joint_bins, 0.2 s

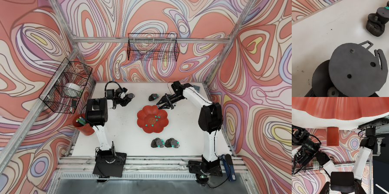R joints 25 124 107 -70 -66 94, 328 13 190, -35 84 -41, -92 -38 0, 30. L joints 11 111 56 11 42 32, 462 277 67, 65 -55 -52, -64 -77 1, 56. Camera -143 55 895, 61 7 -79, 10 -99 0

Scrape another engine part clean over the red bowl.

128 128 128 128 128 128 0 129 140 128 140 127 126 43
